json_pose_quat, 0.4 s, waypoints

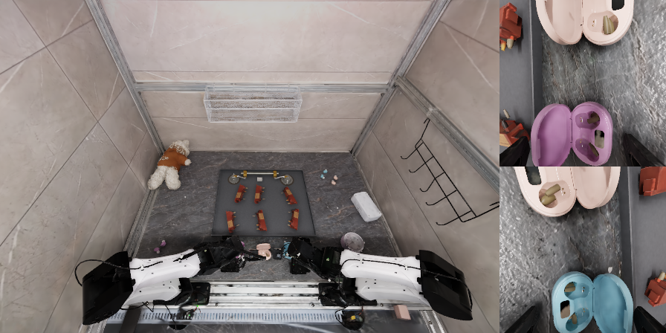R 145 -119 39, 46 26 -85, 89 -12 45, 84. L 149 114 39, 43 -31 -85, -89 -3 -45, 83. Camera -121 62 902, 64 0 -77, 0 -100 1
{"right": {"position": [0.145, -0.119, 0.039], "rotation": [0.067, 0.698, 0.661, 0.267], "gripper": 0.084}, "left": {"position": [0.149, 0.114, 0.039], "rotation": [0.051, -0.664, 0.695, -0.273], "gripper": 0.083}}

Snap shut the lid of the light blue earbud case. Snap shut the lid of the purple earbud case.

{"right": {"position": [0.145, -0.119, 0.034], "rotation": [0.079, 0.698, 0.656, 0.276], "gripper": 0.071}, "left": {"position": [0.147, 0.114, 0.034], "rotation": [0.064, -0.662, 0.691, -0.284], "gripper": 0.071}}
